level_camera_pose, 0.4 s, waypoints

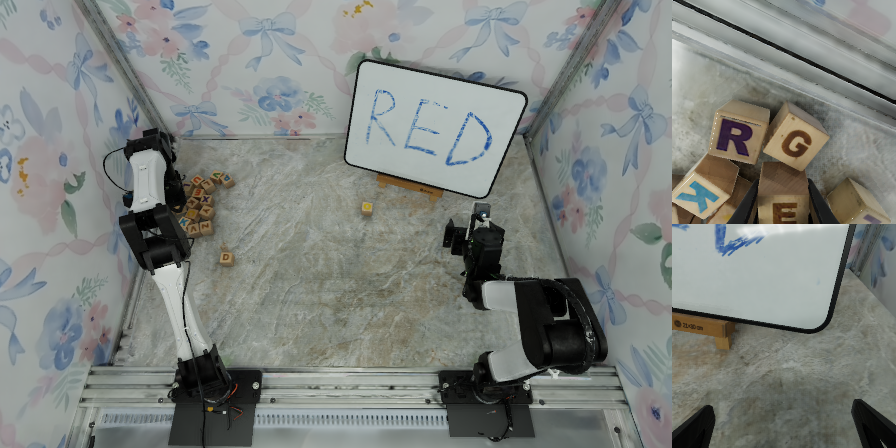R 329 892 486, 15 41 90, 99 -8 -13, 93. L -471 931 580, -14 99 -1, -39 -5 92, 29. Camera 972, -2 88 48, 100 2 0
R582723371515541590599492487093 L382733395486599499461495592029

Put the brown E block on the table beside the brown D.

L387721388489599498482500598000
